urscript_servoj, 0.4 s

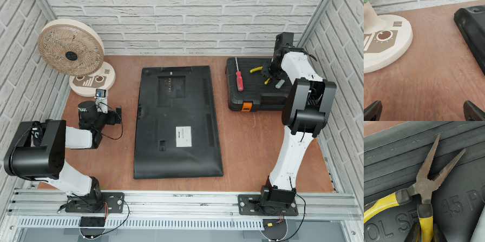R joints -7 124 105 -43 6 11, 529 -390 91, 44 -16 -88, -34 -94 0, 14. L joints 3 90 22 40 4 8, 379 313 56, 88 -1 -48, -7 -99 -11, 89. Camera -136 -18 824, 50 2 -86, 2 -100 -1
servoj([-0.1232, 2.1684, 1.8395, -0.7482, 0.1082, 0.1898]) # right
rq_move(216) # right
servoj([0.0578, 1.5742, 0.3768, 0.6985, 0.0612, 0.1467]) # left
rq_move(0) # left

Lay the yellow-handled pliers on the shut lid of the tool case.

servoj([-0.1201, 2.1645, 1.8381, -0.7379, 0.1066, 0.1922]) # right
rq_move(255) # right
